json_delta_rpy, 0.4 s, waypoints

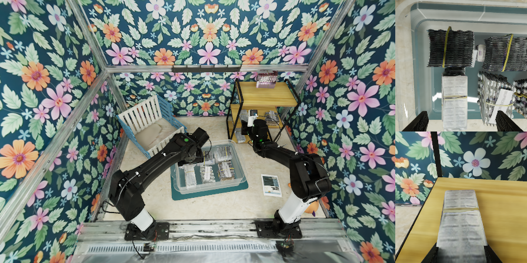R 519 -217 193, 96 6 -28, 6 -100 0, 43. L 277 105 178, 30 0 -95, 17 -98 5, 73. Camera -120 73 885, 63 -1 -77, -1 -100 0

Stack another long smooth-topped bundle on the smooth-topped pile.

{"right": {"position": {"x": -144.6, "y": 22.8, "z": 35.2}, "rotation": {"roll": -8.8, "pitch": -0.2, "yaw": 5.1}, "grip": 0.31}, "left": {"position": {"x": 17.3, "y": -20.4, "z": 79.7}, "rotation": {"roll": -13.1, "pitch": -0.7, "yaw": 10.8}, "grip": 0.80}}
